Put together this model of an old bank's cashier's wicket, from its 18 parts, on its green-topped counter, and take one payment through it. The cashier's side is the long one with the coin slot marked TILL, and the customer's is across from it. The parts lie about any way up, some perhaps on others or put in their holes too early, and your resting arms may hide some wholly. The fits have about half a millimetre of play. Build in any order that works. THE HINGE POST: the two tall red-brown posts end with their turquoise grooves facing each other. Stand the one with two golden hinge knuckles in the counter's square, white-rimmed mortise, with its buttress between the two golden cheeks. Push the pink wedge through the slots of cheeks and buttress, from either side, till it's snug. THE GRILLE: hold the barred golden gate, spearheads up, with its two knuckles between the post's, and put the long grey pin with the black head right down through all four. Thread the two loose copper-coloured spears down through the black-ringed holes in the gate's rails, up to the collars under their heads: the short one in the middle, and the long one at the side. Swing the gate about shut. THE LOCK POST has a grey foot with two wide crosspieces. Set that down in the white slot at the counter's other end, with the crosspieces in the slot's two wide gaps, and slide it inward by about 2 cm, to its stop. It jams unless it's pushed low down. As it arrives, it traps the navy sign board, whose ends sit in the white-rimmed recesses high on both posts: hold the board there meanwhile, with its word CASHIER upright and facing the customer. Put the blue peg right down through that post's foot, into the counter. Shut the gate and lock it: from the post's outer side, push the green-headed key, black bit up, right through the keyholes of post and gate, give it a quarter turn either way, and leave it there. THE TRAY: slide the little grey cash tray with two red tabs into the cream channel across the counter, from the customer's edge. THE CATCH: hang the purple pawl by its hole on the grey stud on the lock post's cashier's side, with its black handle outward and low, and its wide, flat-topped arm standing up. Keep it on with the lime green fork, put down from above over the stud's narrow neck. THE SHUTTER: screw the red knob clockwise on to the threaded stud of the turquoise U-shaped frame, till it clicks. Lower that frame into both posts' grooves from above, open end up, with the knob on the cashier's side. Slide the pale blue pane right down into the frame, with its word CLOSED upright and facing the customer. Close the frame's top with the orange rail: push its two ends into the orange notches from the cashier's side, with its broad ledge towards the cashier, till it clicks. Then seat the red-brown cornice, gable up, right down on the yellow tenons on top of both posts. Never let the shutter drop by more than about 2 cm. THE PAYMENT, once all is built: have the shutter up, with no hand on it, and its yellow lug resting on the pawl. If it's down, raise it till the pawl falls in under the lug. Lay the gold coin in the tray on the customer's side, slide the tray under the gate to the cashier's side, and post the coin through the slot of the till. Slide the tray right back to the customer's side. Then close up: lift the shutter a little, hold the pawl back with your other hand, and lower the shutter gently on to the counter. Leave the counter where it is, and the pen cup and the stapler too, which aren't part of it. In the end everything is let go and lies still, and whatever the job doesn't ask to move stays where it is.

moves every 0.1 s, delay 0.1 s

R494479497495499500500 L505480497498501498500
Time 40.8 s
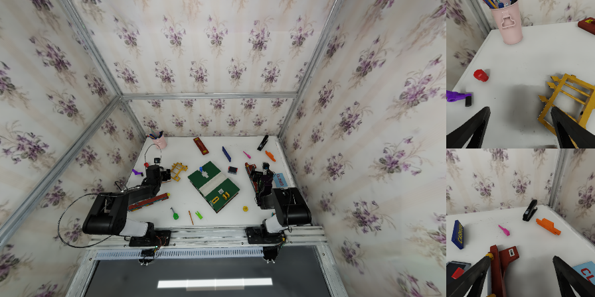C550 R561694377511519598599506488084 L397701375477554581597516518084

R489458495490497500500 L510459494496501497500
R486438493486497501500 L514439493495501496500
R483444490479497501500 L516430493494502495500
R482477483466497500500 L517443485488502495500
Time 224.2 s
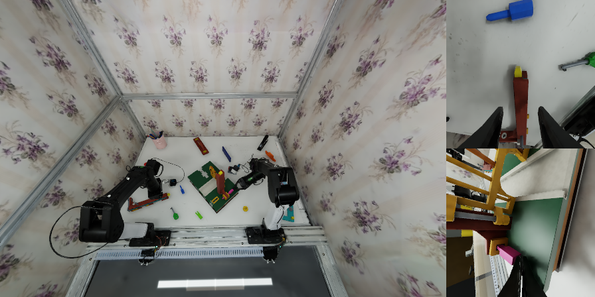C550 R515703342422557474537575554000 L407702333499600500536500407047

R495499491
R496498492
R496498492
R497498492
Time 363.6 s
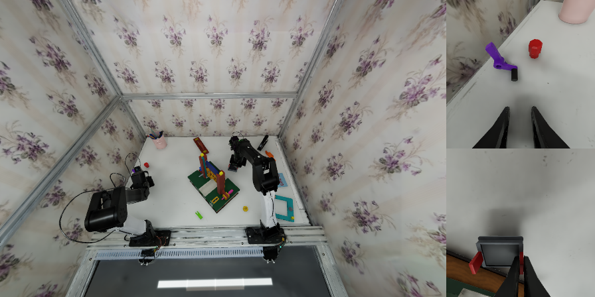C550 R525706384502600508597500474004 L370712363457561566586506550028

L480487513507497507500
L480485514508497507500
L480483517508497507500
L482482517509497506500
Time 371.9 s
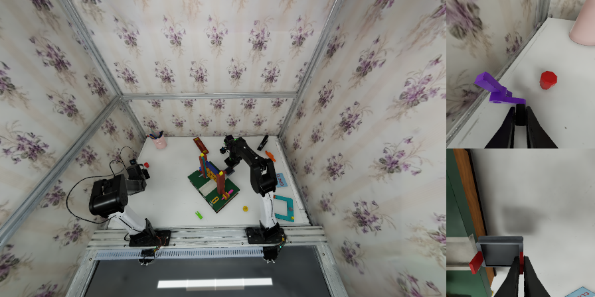C550 R515702381495600506574500567004 L358709376451555568584509553013

hold
hold
hold
hold
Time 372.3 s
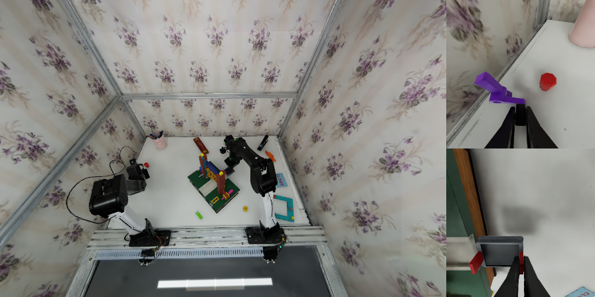C550 R515702381495600506574500567004 L358708376451554568584509553013

hold
R500500499 L514496500500504502490
R499500498 L528490501500508504490
R498499498 L539488500500511505490
R498500497 L544490497498513507490
R498499497500499500497 L542496492496512507490
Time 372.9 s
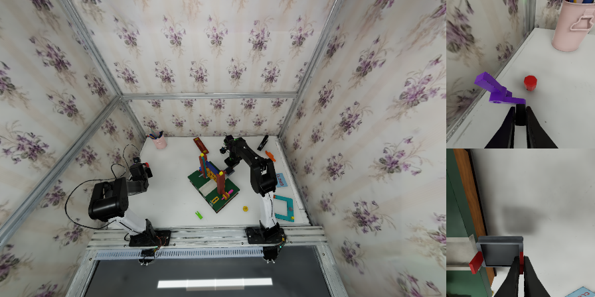C550 R515702381495600506575500567004 L367703378456550575588509546013

R498500497 L540500490495511507490
R498499497500498500497 L540502488493512508490
R497500496 L541504487492512509490
R497499497 L538507486491512509490
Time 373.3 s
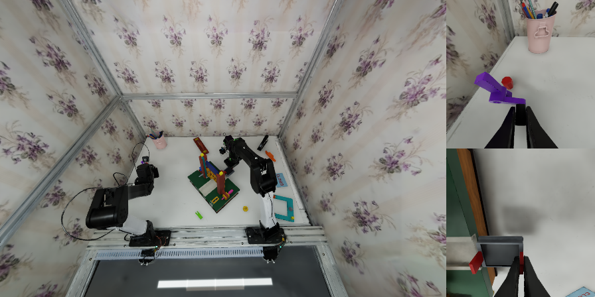C550 R515702381495600506574500567004 L381698378464546581593515532013

R498500497 L537507485490512510490
L537507484489513511490
L530509484490511510490
L531508484490512511490
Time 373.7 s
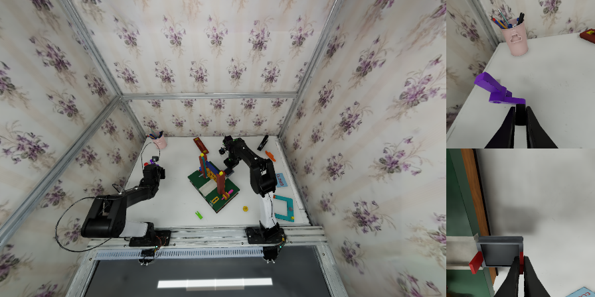C550 R514702380495600506574500568004 L395694377474545585596523517013

L531508484490512512490
L527509486491511511490
L528506486493512511490
L530505485494513511490
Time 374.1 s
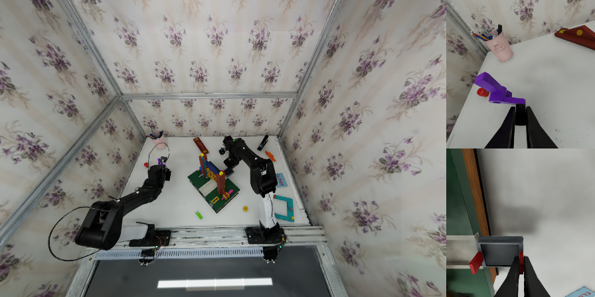C550 R514701380495600506574500568004 L407691375483545588595532502013

L528506486494512510490
L529506485495513510490
L530508483496514510490
L527510484496513509490
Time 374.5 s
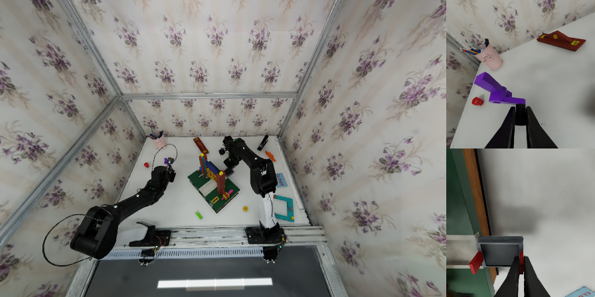C550 R514701379495600505574500568004 L418688372493543590592538489013

L529511482496514508490
L532513480496515508490
L530514480496514507490
L531516477496515506490
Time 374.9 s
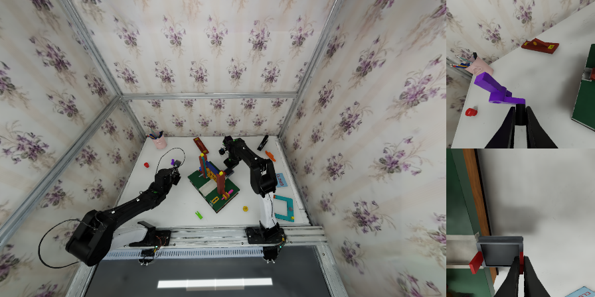C550 R514701379495600505574500568004 L429686368505542591587543476013

L531518476496516506490
L530519476496516506490
L530520474496516505490
L531520472496517504490
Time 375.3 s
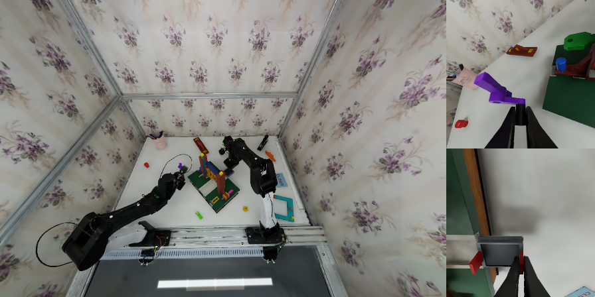C550 R514701379495600505574500568004 L439688362517542589581546463013

L529519473497516504490
L529520471497517503490
L526520471497516503490
L521518475497513503490
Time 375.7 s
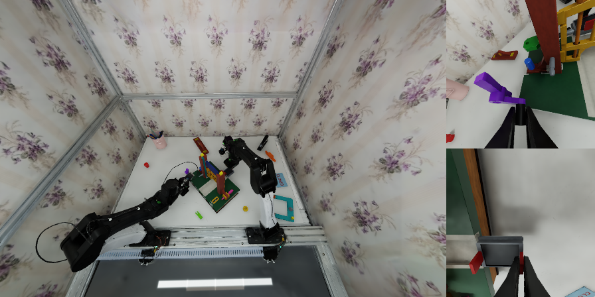C550 R514701379495600505573500568004 L448692354531544584573546449013

L517515478497511502490
L514514481498510502490
L510514484498508502490
L510514488498507502490
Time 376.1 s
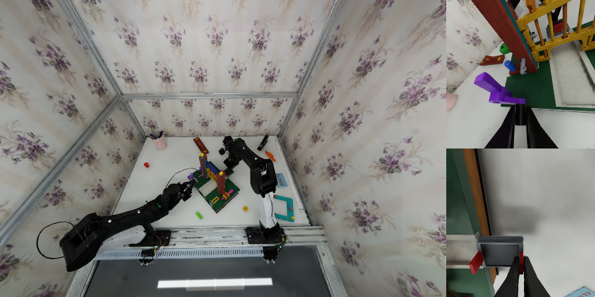C550 R514701379495600505573500568004 L455694348540545579566546440013

L511512492498506502490
L510512493498505502490
L509513496497504503490
L508511500498503503490
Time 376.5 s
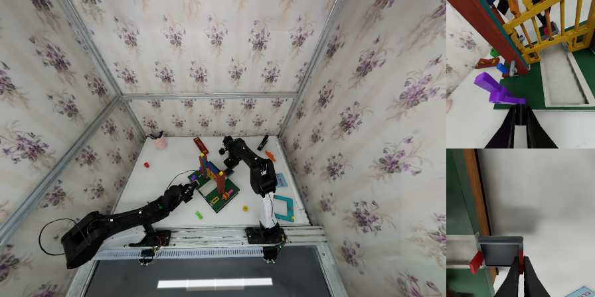C550 R514701379495600505573500568004 L457695346543545578564546438013

L508509503498502502490
L510505504
L512500506
L510499505
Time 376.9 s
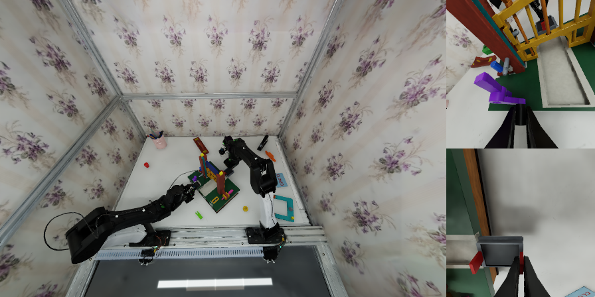C550 R514701379495600505573500568004 L458697347543548577562546437013

L508500502
L505502500
L505503500
L505503500
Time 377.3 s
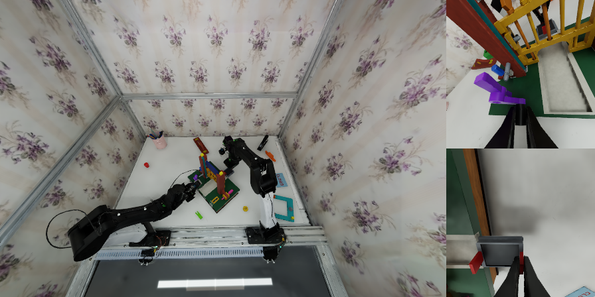C550 R514701379495600505573500568004 L459697348543547577563546437013

L505503499
L504502499
L502501499
hold
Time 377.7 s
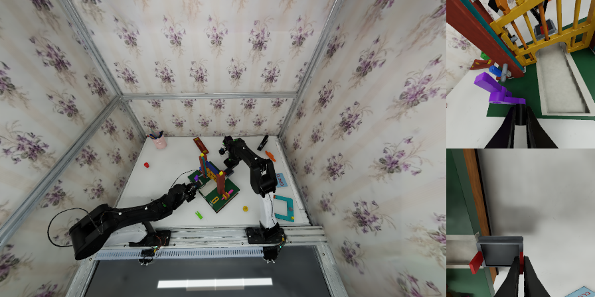C550 R514701379495600505573500568004 L460697348544547576562546436013

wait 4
R499500500 L500501501
R499500499500500499497 L501501502499500500490
R498500499 L502500502
R498500499 L502499502498500500490
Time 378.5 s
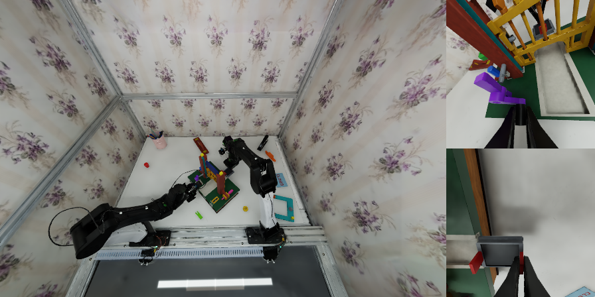C550 R514701379495600505573500568004 L461698348544548576561546435013

R498500499 L501500502497500499490
R498500499500500499497 L501503501496499499490
R498500499 L499505500496499499490
R497500499500502499497 L498507499496499500490
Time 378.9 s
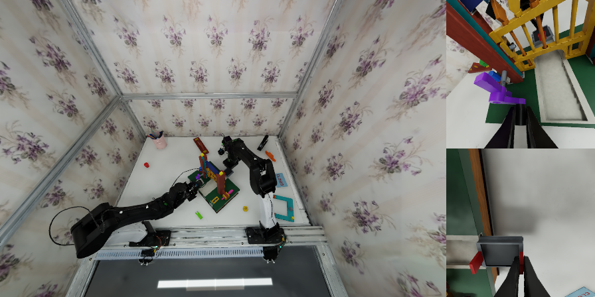C550 R513701379495600506572500569004 L462696349546548575561545435013

R497500498 L497505499497499500490
R496500496 L497505499
R494500495 L497504499
R493501494 L497504500
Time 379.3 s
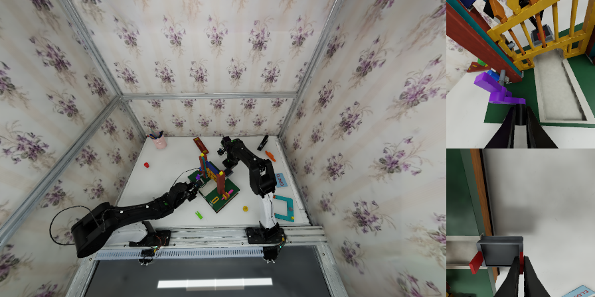C550 R512701378497600507573498569004 L463697348546548574561544434013

R493501493 L497504500
R494501493 L497502501
R496501495 L498502501
R498501497
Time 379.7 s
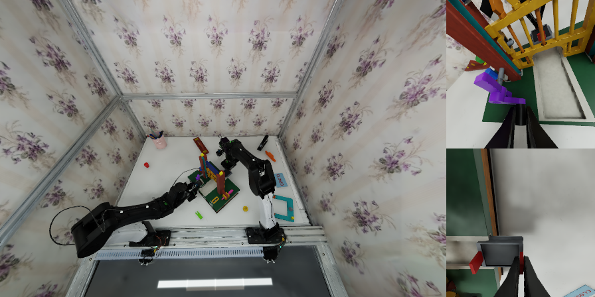C550 R510701377497600506572498569004 L462698348546550574561543433013

hold
hold
hold
hold
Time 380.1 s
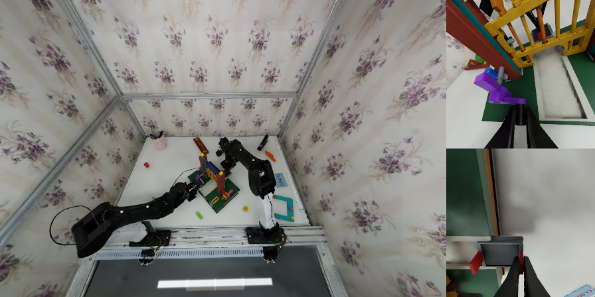C550 R510701376497600506573498569004 L462698348545550574561542433013

hold
hold
hold
hold
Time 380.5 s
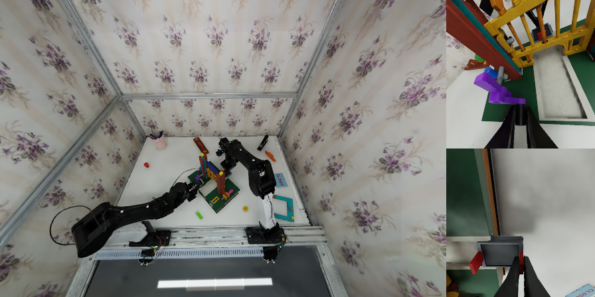C550 R510701376497600506574498568004 L462698348545550574561542433013

R500501500500500501514
R500501500500500501508
R500501500500500501505 L500499501501501501490
R499498501 L501498502
